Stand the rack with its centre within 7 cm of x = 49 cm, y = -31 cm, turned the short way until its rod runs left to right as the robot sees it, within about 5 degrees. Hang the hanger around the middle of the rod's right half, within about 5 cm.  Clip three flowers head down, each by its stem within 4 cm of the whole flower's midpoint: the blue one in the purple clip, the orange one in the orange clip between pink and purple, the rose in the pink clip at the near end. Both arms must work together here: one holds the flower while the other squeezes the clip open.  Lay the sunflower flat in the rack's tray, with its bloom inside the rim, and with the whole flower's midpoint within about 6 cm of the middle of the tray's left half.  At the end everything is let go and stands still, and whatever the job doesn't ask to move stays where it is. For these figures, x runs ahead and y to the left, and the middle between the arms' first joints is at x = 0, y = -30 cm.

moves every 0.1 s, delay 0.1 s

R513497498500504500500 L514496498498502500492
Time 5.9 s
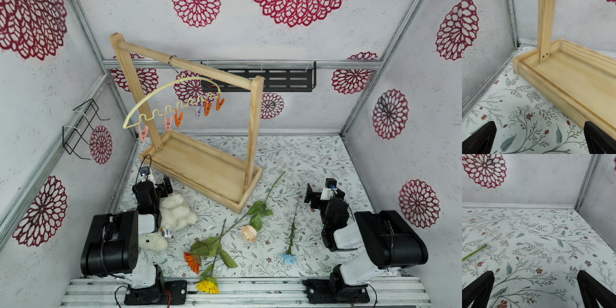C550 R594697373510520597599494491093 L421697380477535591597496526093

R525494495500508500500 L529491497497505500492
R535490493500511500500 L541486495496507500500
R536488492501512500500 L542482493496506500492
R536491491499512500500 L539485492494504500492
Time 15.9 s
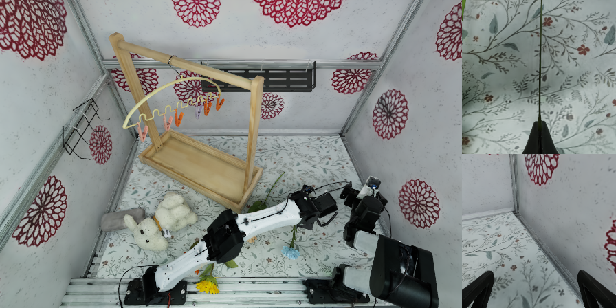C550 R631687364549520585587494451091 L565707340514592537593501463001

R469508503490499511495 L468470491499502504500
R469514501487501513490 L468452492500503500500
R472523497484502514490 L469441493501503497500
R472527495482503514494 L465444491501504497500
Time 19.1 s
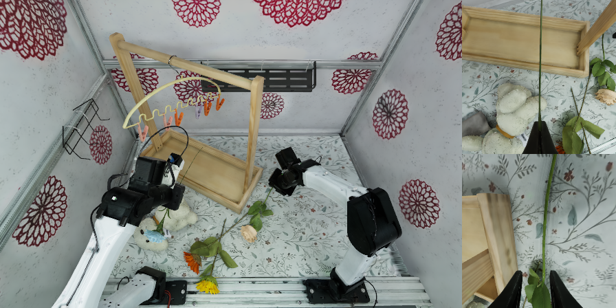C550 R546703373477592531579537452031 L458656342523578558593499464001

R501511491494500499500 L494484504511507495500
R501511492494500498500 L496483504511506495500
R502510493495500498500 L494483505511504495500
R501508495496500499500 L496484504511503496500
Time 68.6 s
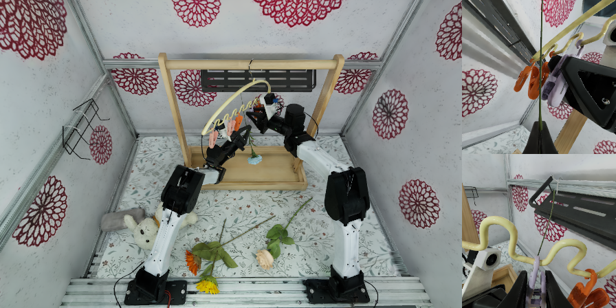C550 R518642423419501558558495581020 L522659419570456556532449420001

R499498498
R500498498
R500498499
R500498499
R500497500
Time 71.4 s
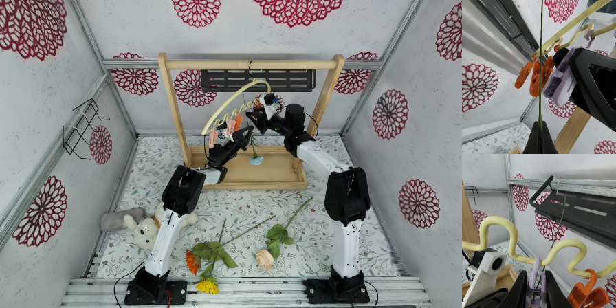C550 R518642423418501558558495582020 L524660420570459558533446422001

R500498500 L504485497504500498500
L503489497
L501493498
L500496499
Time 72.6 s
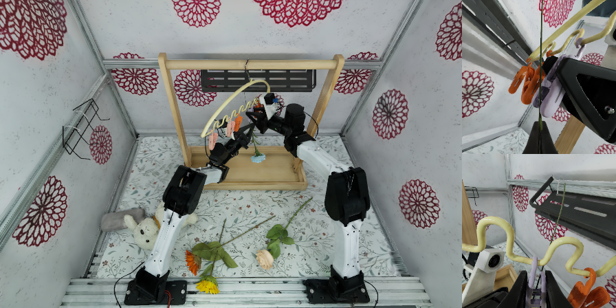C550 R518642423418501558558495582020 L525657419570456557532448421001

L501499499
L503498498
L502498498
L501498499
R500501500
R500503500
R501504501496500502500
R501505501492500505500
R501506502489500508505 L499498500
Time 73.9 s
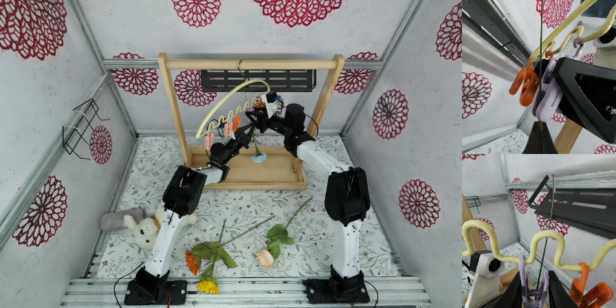C550 R518641423419501558558510581027 L526656419569455556532449420001

R503510505484500510500 L500503501
R504510505484500511506 L500503501
R504510506483500511506 L500503501
R504510506487500508510 L500503501
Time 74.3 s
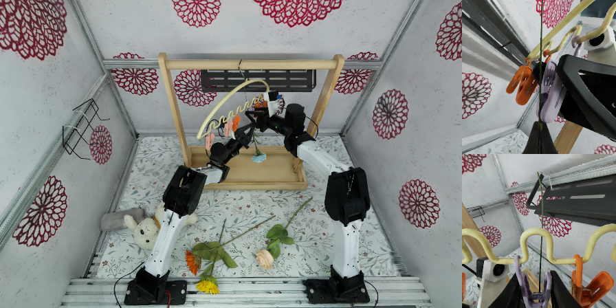C550 R519641423419500558556526579032 L526656419569455556532449420001

R502510505492500505506 L500503501
R501511504495500502500 L500503501
R501513505496500501500 L500503501
R501514505496500500500 L500503501
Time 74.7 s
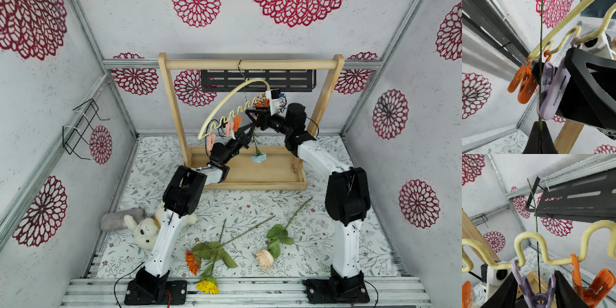C550 R519640423419499558555533577040 L526655419569455556532449420001

R501514505496500500500 L500503501
R501514505497500500507 L500503501
R501514505497500500507 L500503501
R501514505497500500505 L500503501
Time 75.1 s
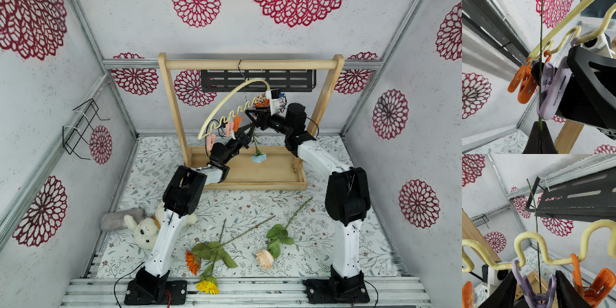C550 R519640423418499558554534577044 L526655419569455556532449420001

R501514505497500499500 L501503501
R501513504 L501503500
R501508502 L501503500
R507504496 L500503501
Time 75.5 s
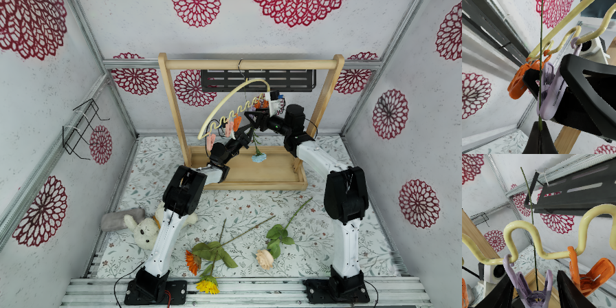C550 R518643424418500557553536577047 L526655419569455556532449420001

R513502491 L500503501
R521502486 L500503501
R526493482 L501503500
R524478479505501501500 L501503500
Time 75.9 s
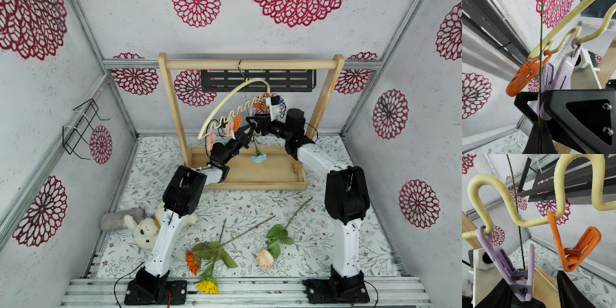C550 R521650423418505557554540575047 L526656419569455556532449420001

R521470480507501502500 L501502500
R517472482507501502500 L500502501
R514477484506500501500 L500502500
R512482486505499501500
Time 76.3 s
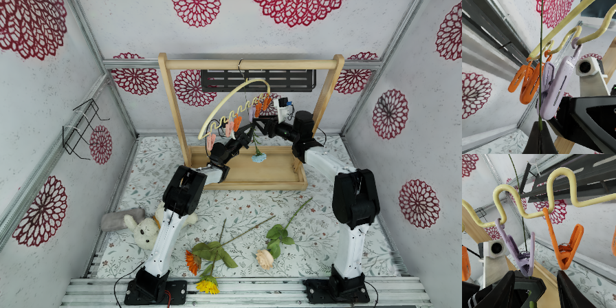C550 R527648420419503558554539574047 L526656419569455556532449420001

R511483486504499501500
R511483486504500501500
R510482485504500500500
R509480486504500500500
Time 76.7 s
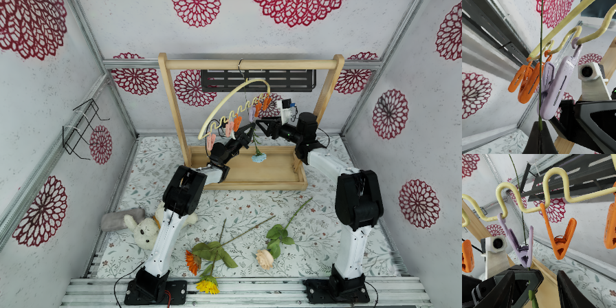C550 R530649418418503558554539574047 L526656419569455556532449420001

R507480488504500501500
R505482489504500501500
R504485490504500500500
R504485491503500500500
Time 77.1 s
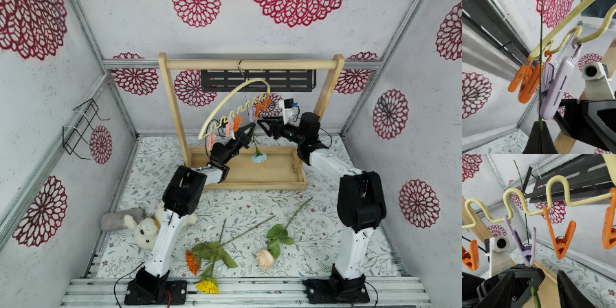C550 R531647417418503558554538575047 L526656419569455556532449420001

R504484491504500500500
R504484491503500500500
R503486492503500500500
R502490495
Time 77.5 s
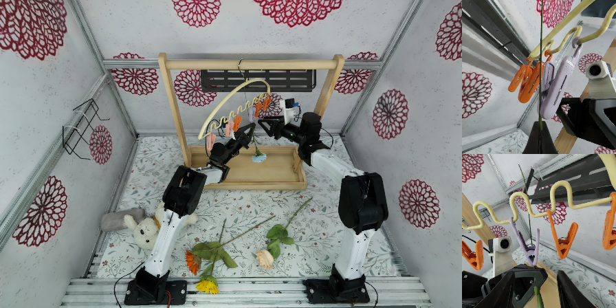C550 R531645416418501558554537575047 L526656419569455557532449420001

hold
R500505501
R500506502
R500505502
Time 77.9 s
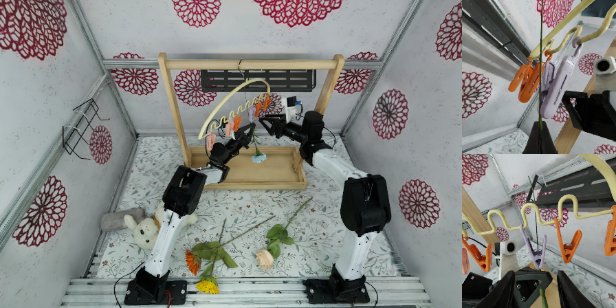C550 R532642414418500558554536576047 L526656419569456557532449420001

R500505502
R500505502
R500505502
R500504502
R500504502
R500504501
R500504501
R499504501
R500503501
R500503501
R499503501
R499503501
R500503501
R500502501
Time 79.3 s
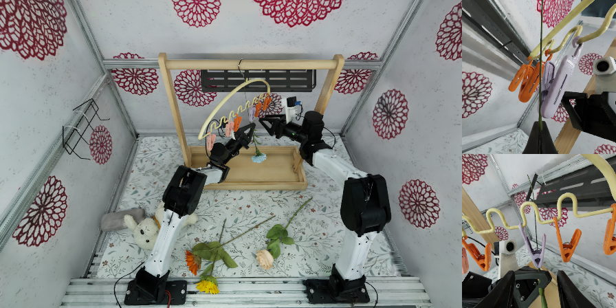C550 R532643414418501558554536576047 L526656419569456557532449420001

hold
hold
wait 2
R494496504500499501500
R487493508500498501500
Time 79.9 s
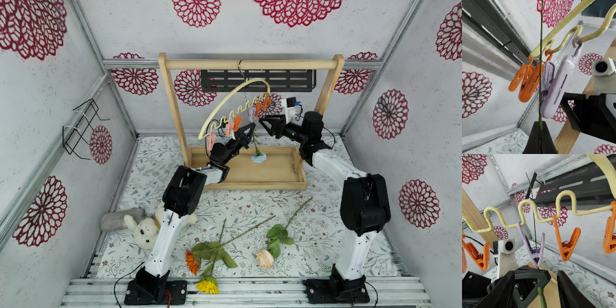C550 R532643415418501558554536576047 L526656419569456557532449420001

R482489512500497501500
R480484512500497501500
R478484508501497501500
R478488506
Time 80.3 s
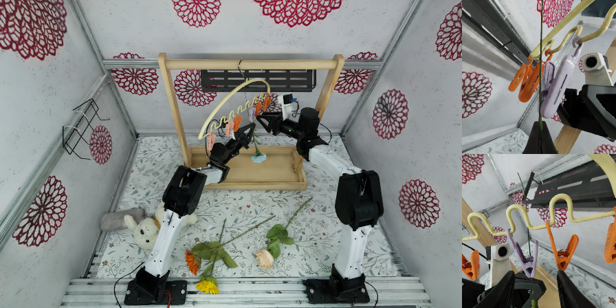C550 R529643419418501557553537576047 L526656419569456557532449420001

R480492506
R483494507
R486493507
R490491504
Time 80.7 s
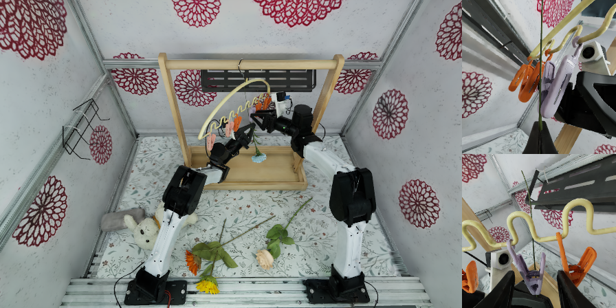C550 R524643422416502554551537578047 L526656419569456557532449420001

R490490504
R490490504
R488489505
R488491505
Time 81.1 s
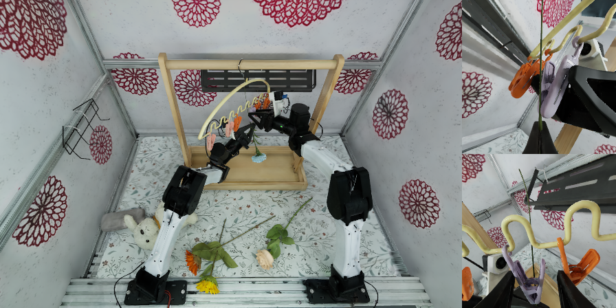C550 R522643423416502554551537578047 L526656419569456557532449420001

R489491504
R492491502
R495490501
R496489500
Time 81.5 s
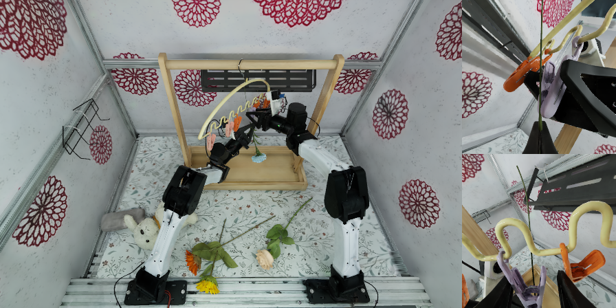C550 R520643424416502554551537577047 L526656419569456557532449420001

R496489500
R496489500
R496490500
R497494500
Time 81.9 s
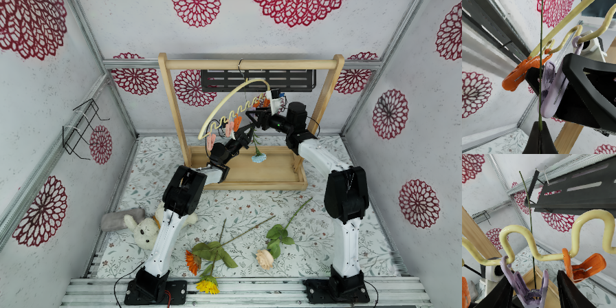C550 R519642424416501555551537578047 L526656419569456557532449420001

R499498500
hold
hold
hold
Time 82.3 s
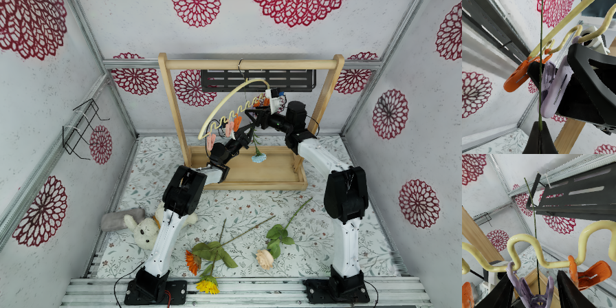C550 R519640424416501555551537578047 L526656419569456557532449420001

R501502500500500500490
R501502500500500500490
R500502499506500496487
R500502498512500492492
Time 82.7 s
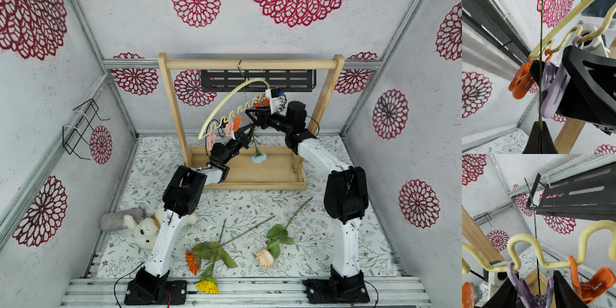C550 R519640424416501555551536578037 L526656419570456557532449420001

R500503498518501488488
R500503497522501485492 L499497499
R499503496524501483489 L499496498
R499500495526500483492 L499496498
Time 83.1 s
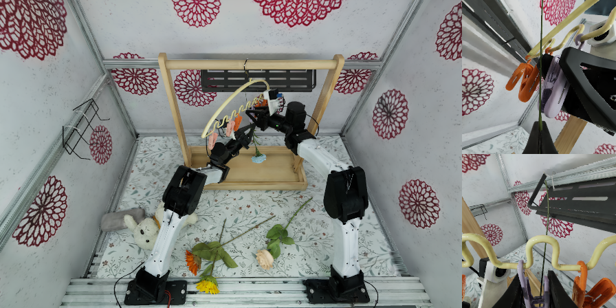C550 R518641424417500555554519582024 L526657419570457558533448421001

R499501495521500486495 L499496498
R500500496516500489500 L499496498
R501500496510500492500 L499497499
R500501495506500495500 L500498499
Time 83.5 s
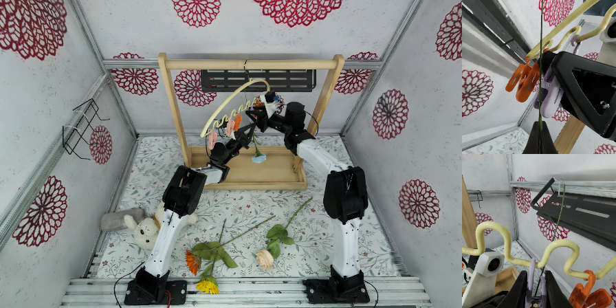C550 R518641424417500555555497583020 L526657419570457557532448421001

R500501495504500496500
R501501495503500497500
R501501495502500497500
R501501496
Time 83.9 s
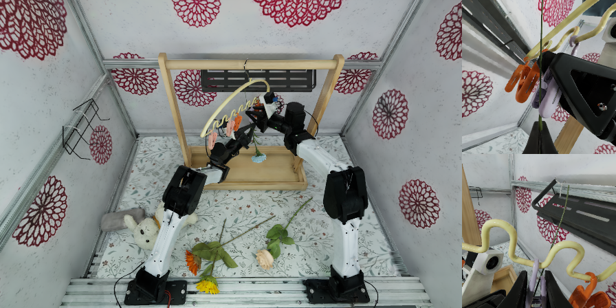C550 R518641424417500555555492583020 L526656419570456557532448421001

R501501497
R500501497
R500500498
hold
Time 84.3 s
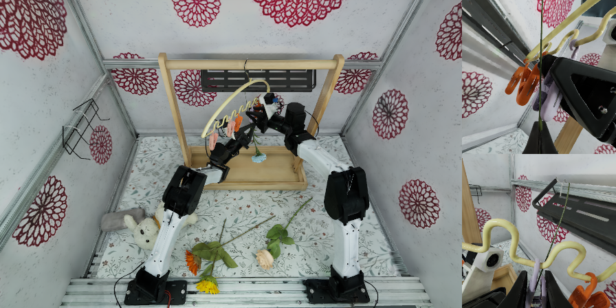C550 R518641423417501555555491583020 L526656419569456557532449420001

hold
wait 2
L501500500498499499500
L503500500497499497500
L504500499496498495500
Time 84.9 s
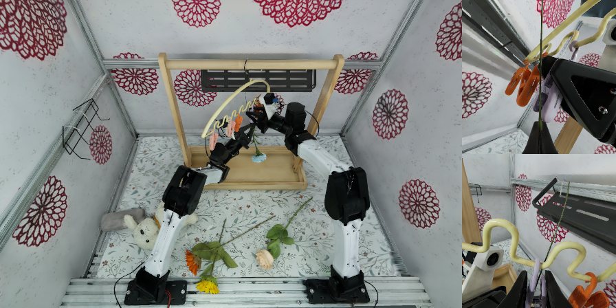C550 R518641423417501556555491583020 L526656419569455557532449420001

L505500499495498494500
L505500499495498493500
L504501499494497493500
L501502501495498495500
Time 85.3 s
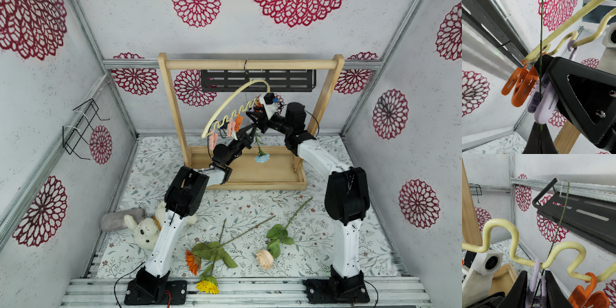C550 R518641423417501556555491583020 L528655418566454559530445422001

L500503501496498497500
L499504502497499498500
L498504502
L499504501
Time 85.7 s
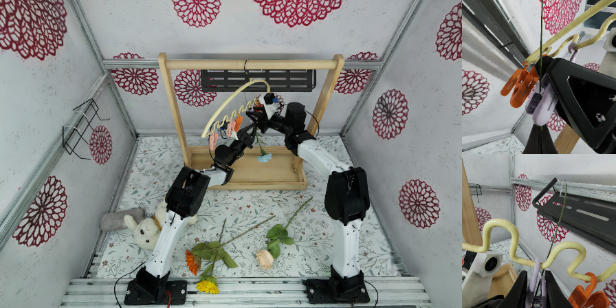C550 R518641423417501556555491583020 L528654418564453561529442424001

L500505501
L500505501
L500505500
L501505500
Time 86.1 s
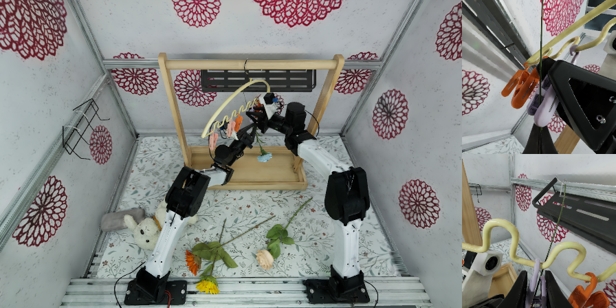C550 R518641423417502556555491583020 L528654418563452561529441425001

L501505500
L501504500
L501504499
L501503500
hold
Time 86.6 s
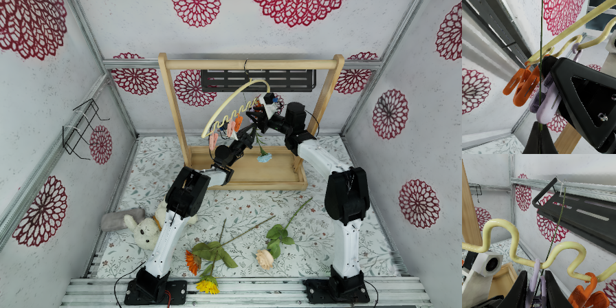C550 R518641423417502556555491583020 L528655418563453562529441425001

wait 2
R500501500
R500503500
R500504500496500503500
R501505501492500506500
R501506502489500508505
R501507502486500510505
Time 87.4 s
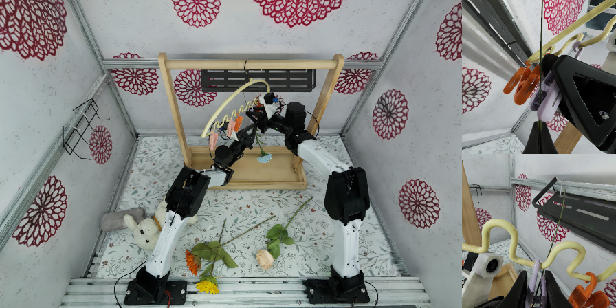C550 R518641423417502556555493583020 L528655418563453562529440425001

R502508503484500511506
R502508503483500512500
R502508503486499510500
R501508502490499508500
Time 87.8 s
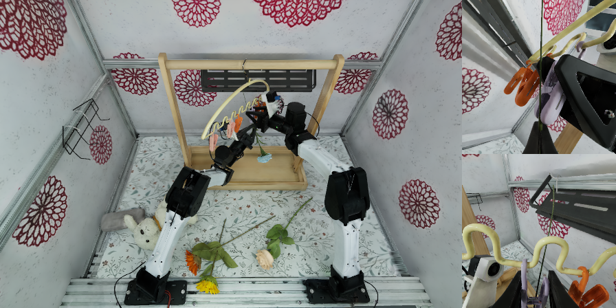C550 R519641423417501556556507582027 L528655418563453562529441425001

R500508502493499505500
R500508502495499504500
R500508502495499504500
R500508502495499504500
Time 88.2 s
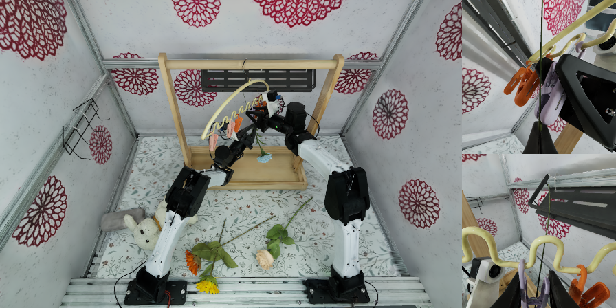C550 R519641423417501556556511582028 L528655418563453562529441425001

R500508501496499503500
R501508501497499502500
R501507501
R501507501
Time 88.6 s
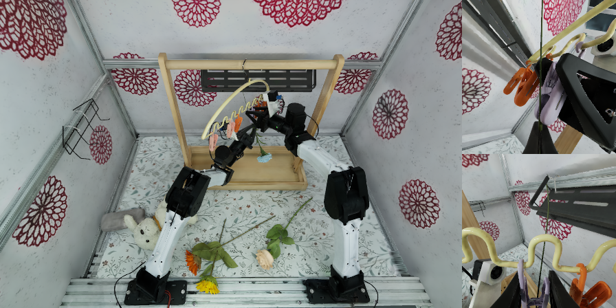C550 R518641423417499555555514583028 L528655418563453562529441425001

R501507501
R501507501
R501507501
R501507502
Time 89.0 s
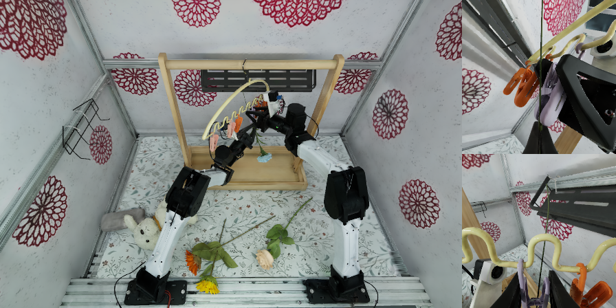C550 R519641423416499555554515583028 L528655418563453562529441425001

R501507501
R501507501
R500507501
R500507501
R500506501
R501506501
R500506501
R500506501
R500506501
R500505501
R500505501
R500505501 L501500499499499499500
R500504501 L503500498498499498500
R500504501 L505499497498499497500
R500495501 L506498496497499496500
R500479499507501502500 L504498497498499497500
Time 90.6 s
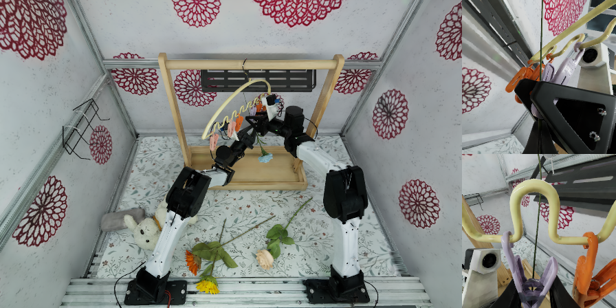C550 R519649424416506554554521581028 L528656418562454563530439426001

R500472498509501503500 L502496496
R500472498509501503500 L502496496
R500472497508501503500 L502496496
R500473497508500502500 L501496496
